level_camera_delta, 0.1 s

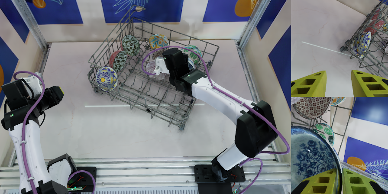R 143 686 603, 19 43 88, -8 -89 45, 5. L -355 697 440, 14 61 78, 90 -41 15, 29. Camera 938, -1 86 52, 100 1 0

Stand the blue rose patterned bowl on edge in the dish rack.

R505504498498501497495 L501506498499500499501
